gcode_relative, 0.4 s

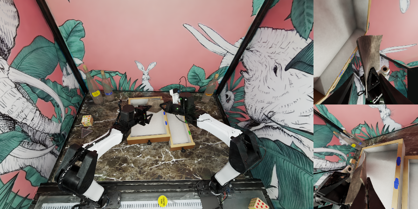R 425 -44 229, 60 70 -40, 28 -65 -71, 2. L 400 28 214, 63 -73 -27, 47 8 88, 55. Camera -96 69 869, 64 -10 -77, -10 -99 5

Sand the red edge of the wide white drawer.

T1 G91 G1 X0.3 Y0.1 Z-0.5 A0.0 B0.1 C-0.1 S0.0
T2 G91 G1 X-1.6 Y-0.6 Z-2.3 A0.1 B-0.1 C0.0 S0.0
